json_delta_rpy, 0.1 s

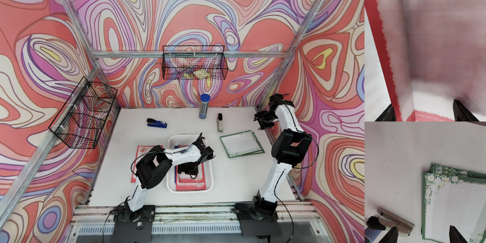R 457 -417 137, 28 8 -96, -93 -24 -30, 59. L 197 54 37, 2 32 -95, -1 -95 -32, 62. Camera -123 64 882, 64 0 -77, -1 -100 0

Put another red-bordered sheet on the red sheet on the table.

{"left": {"rotation": {"roll": 0.5, "pitch": 0.0, "yaw": 0.0}, "grip": 0.64}}
